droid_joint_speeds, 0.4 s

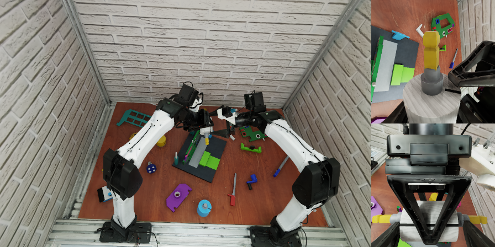R joints 18 101 91 -35 -61 -60, 368 -30 293, 5 94 -34, 95 5 30, 80. L joints -31 107 110 -55 26 -37, 369 -5 277, 24 -66 -71, -15 -75 64, 53. Camera -111 93 905, 61 -2 -79, 2 -100 4

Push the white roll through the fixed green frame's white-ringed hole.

[-0.27, -0.05, 0.16, -0.58, -0.14, -0.40, 0.13, -0.02, 0.02, -0.02, 0.02, -0.04, -0.10, 0.56]
